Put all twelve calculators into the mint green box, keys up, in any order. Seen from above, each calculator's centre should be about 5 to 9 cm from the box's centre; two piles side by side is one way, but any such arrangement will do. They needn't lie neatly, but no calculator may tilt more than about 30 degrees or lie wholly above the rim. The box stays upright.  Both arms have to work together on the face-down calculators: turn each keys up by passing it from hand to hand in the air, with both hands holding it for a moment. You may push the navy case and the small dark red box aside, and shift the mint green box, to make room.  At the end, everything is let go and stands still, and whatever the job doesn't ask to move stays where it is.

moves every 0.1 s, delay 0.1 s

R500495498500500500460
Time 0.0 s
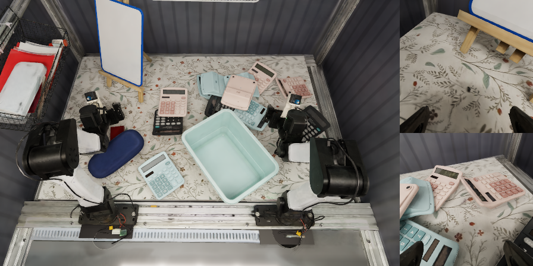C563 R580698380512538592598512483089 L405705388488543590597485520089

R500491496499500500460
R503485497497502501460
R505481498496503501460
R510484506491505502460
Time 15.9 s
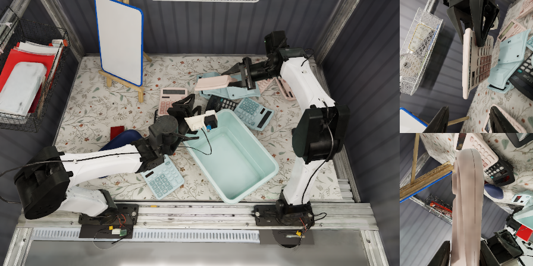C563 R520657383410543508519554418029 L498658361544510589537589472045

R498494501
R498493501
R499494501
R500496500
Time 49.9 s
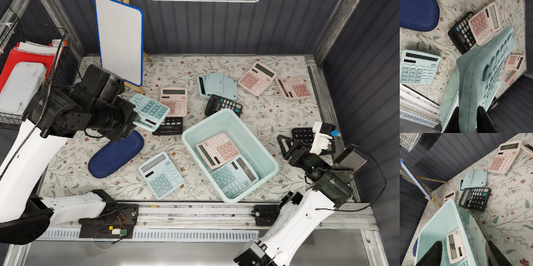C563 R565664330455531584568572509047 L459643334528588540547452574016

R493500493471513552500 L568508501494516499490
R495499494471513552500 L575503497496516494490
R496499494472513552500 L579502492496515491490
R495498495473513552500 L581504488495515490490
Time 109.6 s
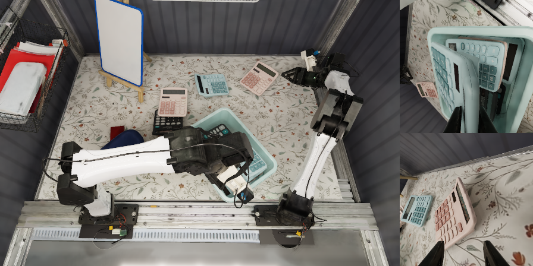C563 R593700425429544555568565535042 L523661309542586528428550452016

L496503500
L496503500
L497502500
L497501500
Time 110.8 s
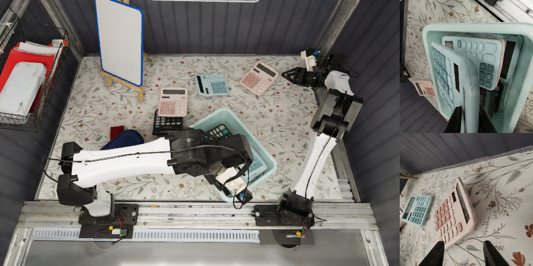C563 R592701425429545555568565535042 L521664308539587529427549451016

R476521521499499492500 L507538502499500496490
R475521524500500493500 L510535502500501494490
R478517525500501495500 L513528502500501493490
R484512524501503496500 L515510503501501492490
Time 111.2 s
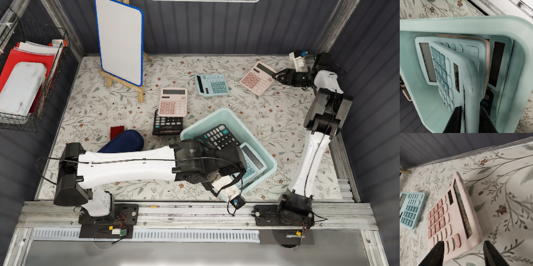C563 R584708428429549551569563536042 L519677308537588528426547451016

R487509524502503497500 L510507502500501496490
R493504518502503498500 L506504502
R497499514502503498500 L505503501
R505495509502503499500 L504502501499501500529
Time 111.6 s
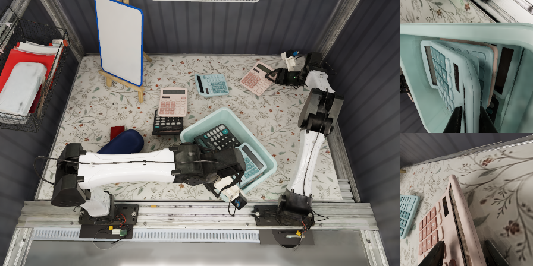C563 R579712433429550550570562536042 L521678308542586529429551451016

R510493507502504499500 L504502501499501500529
R510494506502503499500 L504501501499501500523
R507494506502503499500 L504500501
R506493506502502499460 L501494500
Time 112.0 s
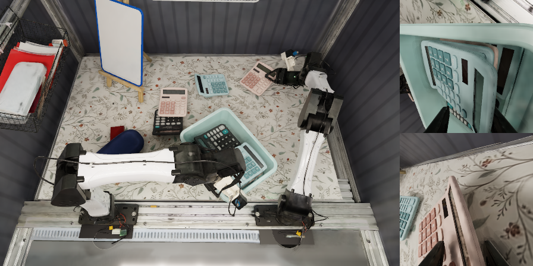C563 R579712433430550551570562536042 L521678308542586529429551451044

R506492506502503499460 L498488498
R508496507502503496472 L494479494
R508501506501504494478 L489470491
R509501507501504493481 L484460497497495497500
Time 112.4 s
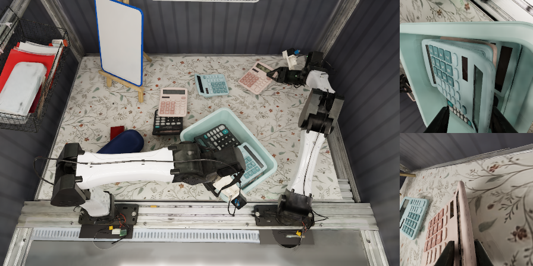C563 R578708433426544550565566538019 L520676308541586529429550451044

R509501507501505493482 L481455502495490495500
R510496507501505492482 L479465520489479493500
R510491507501505492490 L477479534485470492500
R510481507502505492490 L477494548480462490496
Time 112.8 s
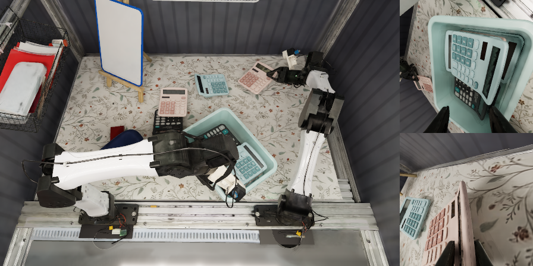C563 R578708433425544550564566538018 L516661311546583531440555441044

R510471507503505491490 L481501550478460488500
R510459508506505490490 L486503552478460485500
R510447508510505490490 L490503554478460483500
R509434509517504489490 L496506559477460482500
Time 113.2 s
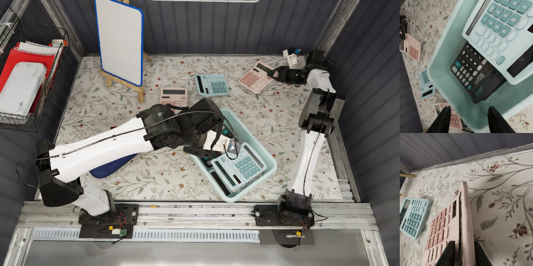C563 R579706433428548551568564535018 L507660333541584535485545412041

R507423509523503490490 L501510564477461481500
R505414509531502490490 L503516565476461481500
R504409511537501489490 L502519564476462480500
R502409510536501489490 L501520561476462479500
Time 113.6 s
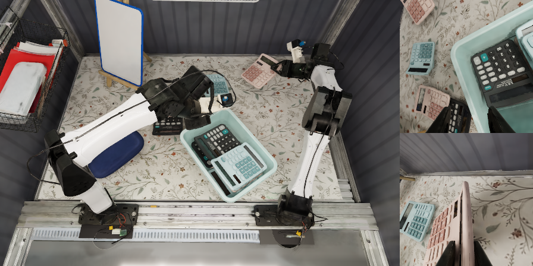C563 R580694432432546558572555542017 L505662352540584536526527407041

R501408509534501490490 L501521559477462478500
R490412494523503493490 L500522556477462477500
R480416478513504495490 L499524555477462477500
R466421460505506498490 L497526553477461476500
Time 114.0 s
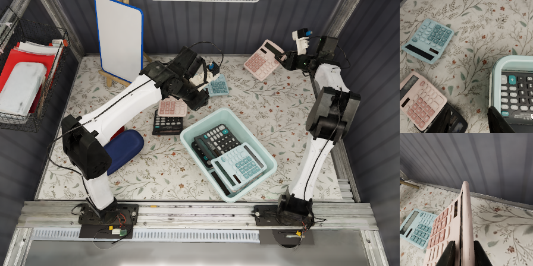C563 R579678431436538566576541550017 L502668372541584535565500424041

R456424450501507500490 L495527553477461475500
R454435440498508501490 L493530551477461475500
R458444437497510501490 L492531552478461475500
R464454435496511501490 L492534552478462474500
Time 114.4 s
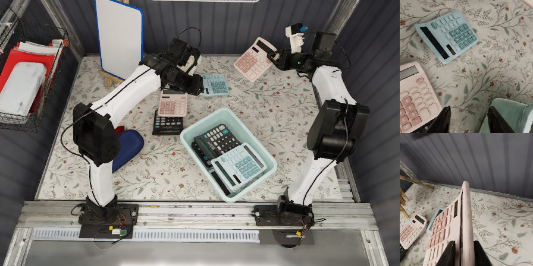C563 R562660410438542567578542546017 L497677391544583536588468466041

R467460434497512501490 L491537552478462474500
R468466433499511501490 L493540547480467476500
R469471431502511501490 L496541543482471479500
R468477431504508502490 L503535530487481485500
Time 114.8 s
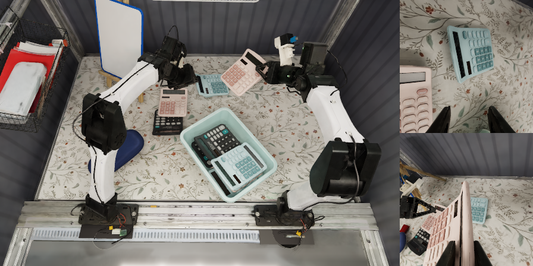C563 R549654389441546567580544540017 L493686404547580537586449503041

R468481433506507504490 L508528520492489489500
R468485436506504506490 L509518511496495493500
R467487438506502508490 L507511507498498495500
R469489440505499511490 L505512504498500498500
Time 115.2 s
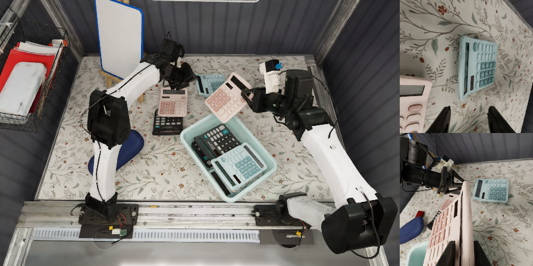C563 R535655363439547564579546541017 L493692410549578538579441519041

R471492440503498513490 L504514502
R479500451503499513490 L504515501497501499500
R485505462502500513490 L504515501497501500500
R494503484504503511490 L503514501
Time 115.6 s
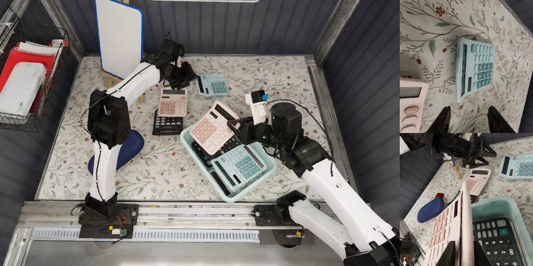C563 R524662340430545556571552547017 L494692410550578538578440520041

R498496499506505510490 L502509500
R499482509508505509490 L501502500
R499479509508505507490 L501497500
R499478508508504506490 L500497500
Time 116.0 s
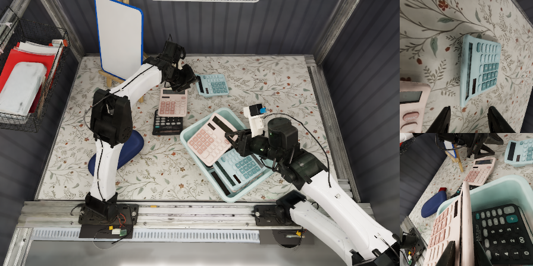C563 R523667335428543555569556546017 L494696410550579536578441521041

R499478508508504506490
R499479508508504506490
R499479508507504506490
R499479507507503506490
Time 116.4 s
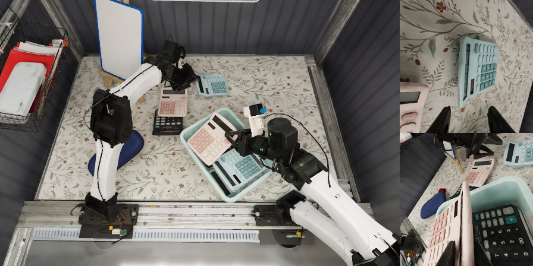C563 R523667336429543556569556545017 L494695411550578537578440521041

R499481506506502505490
R499485504505501504490
R499490502503500502490
R499494501
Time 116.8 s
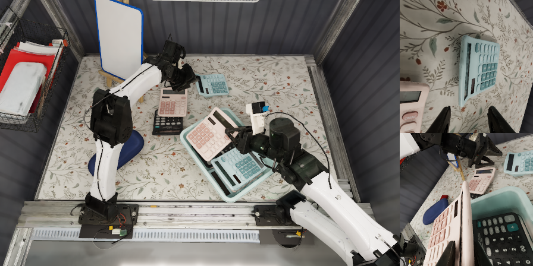C563 R523664337429537559568557546017 L494695411550579536578441521041

R500496500
R500497500
R500497500
R500497500
R500497500
hold
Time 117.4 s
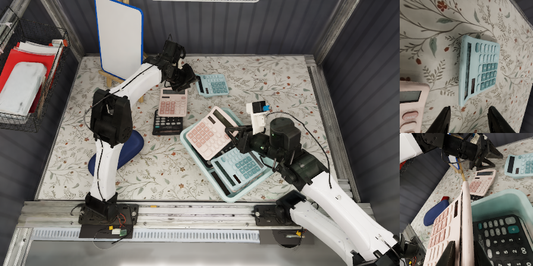C563 R523663338428536560568557547017 L494695410550579536578441521041

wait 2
R501502500
R501502500
R501502500
R500502500 L508504501501501500505
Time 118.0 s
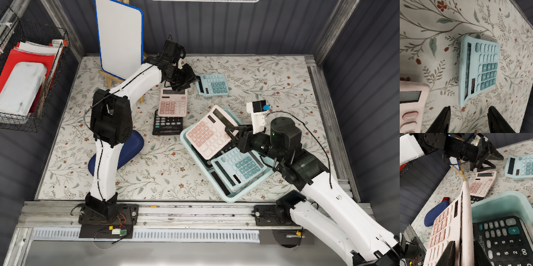C563 R522662338428536560568557547017 L494695410550579536578441521041

L516509502502502501505
L519519508503502501500
L523529514503502501500
R499505501502501500490 L522535518
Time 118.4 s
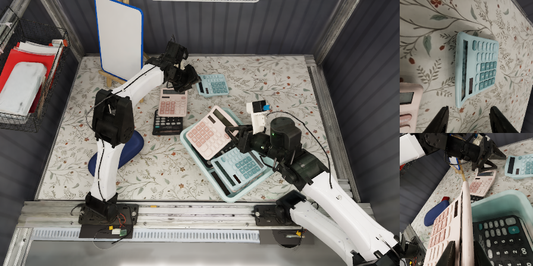C563 R523662338428536560568557547017 L498697410551578536578441519045

R499509503503501499490 L519533520
R499522507505503499490 L517526519
R498535509507504498490 L517520519503499500500
R498543508506504498490 L513511514503499499500
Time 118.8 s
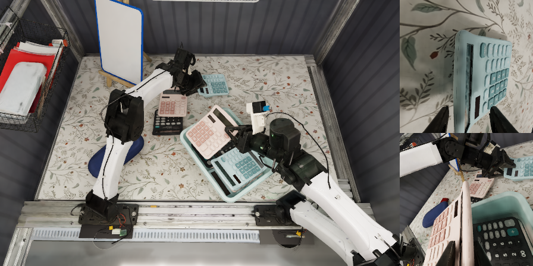C563 R522665338429535561569555547017 L503708414551579534579442517045

R498539508507504499490 L508507509
R499528508507503501490 L498505507500498499495
R499520506507502502490 L491504508499497499495
R499508504507501503490 L491505508499497499500
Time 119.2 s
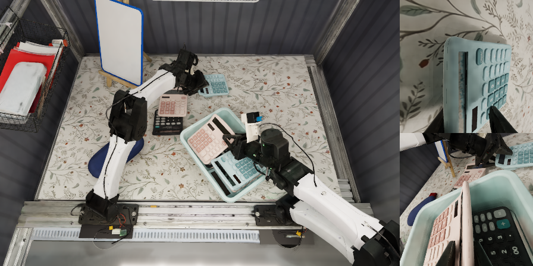C563 R522679340432537563572553546017 L505709416551578535579441516042

R500504502505501502490 L493505507
R501505501503501500490 L496504506499498499460
R501505500 L498503504499498499460
R501504500502501500529 L500502504500498499483
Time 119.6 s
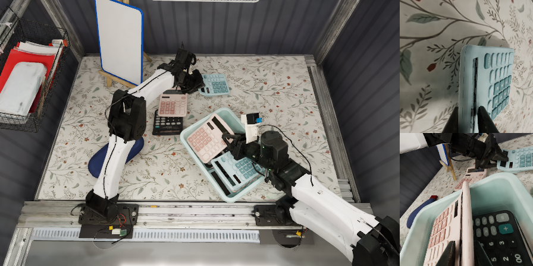C563 R522680340432534565571552548017 L504709417552578536578440517017

R501504500502501500529 L497507501498498501486
R501503500501501499522 L497507500498498501486
R501505498 L497507500498498501486
R504504494 L497502500498498502490
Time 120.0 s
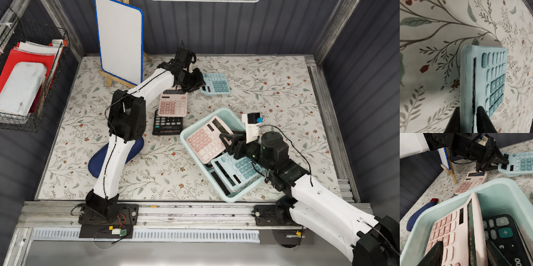C563 R522678341432531567571552548044 L504708417553577536578439516015

R507501491 L497496501498498502490
R514500484498499498500 L497486500
R520502480496499497500 L497478500499498501490
R521505479494499496500 L499466502502498499490
